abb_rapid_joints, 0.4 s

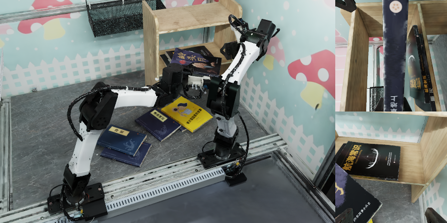R joints -55 64 83 -64 -50 -39, 247 -431 371, 89 6 -45, 8 -100 2, 79. L joints -73 115 90 23 -27 92, 249 -249 310, 70 -72 -4, 1 6 -100, 13. Camera -726 236 1018, 70 -28 -66, -36 -93 1
T_ROB_R: MoveAbsJ [-54.7,64.2,83.3,-64.3,-49.6,-38.9], vmax, fine, tool0;
T_ROB_R: g_MoveTo 79.3;
T_ROB_L: MoveAbsJ [-73.3,114.7,90.0,23.0,-26.7,91.7], vmax, fine, tool0;
T_ROB_L: g_MoveTo 13.2;

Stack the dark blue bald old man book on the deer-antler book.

T_ROB_R: MoveAbsJ [-54.7,64.4,82.5,-64.5,-49.9,-38.7], vmax, fine, tool0;
T_ROB_R: g_MoveTo 80.0;
T_ROB_L: MoveAbsJ [-70.0,129.7,112.6,15.2,-34.4,90.2], vmax, fine, tool0;
T_ROB_L: g_MoveTo 0.0;
